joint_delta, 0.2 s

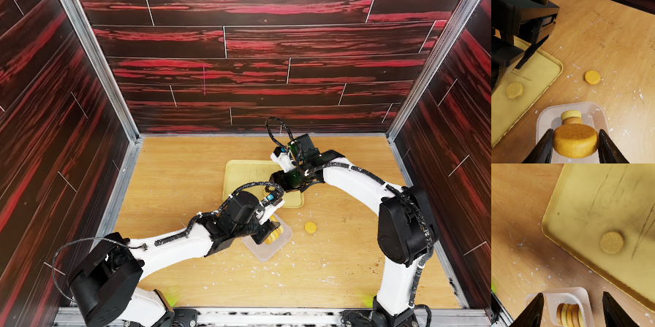R joints 27 110 87 -39 -24 11, 377 -28 133, 17 56 -81, 43 -78 -45, 57. L joints -48 83 44 2 6 4, 257 -12 140, 43 -67 -61, -83 -56 2, 41. Camera -116 57 885, 62 1 -78, 1 -100 -1

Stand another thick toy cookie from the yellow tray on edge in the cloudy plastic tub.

R541659698355682448501 L473565621231435450493
